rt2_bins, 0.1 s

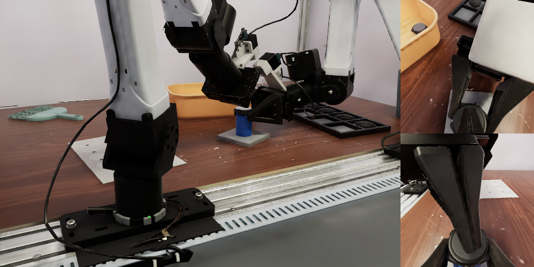R 220 2 57, -7 98 -16, 100 7 -1, 40. L 219 7 84, 36 -68 -63, -88 -47 0, 0. Camera -429 419 266, 86 -41 -32, -43 -90 0

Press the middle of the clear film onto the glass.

0 128 128 128 129 127 128 74 129 128 129 127 127 128 255
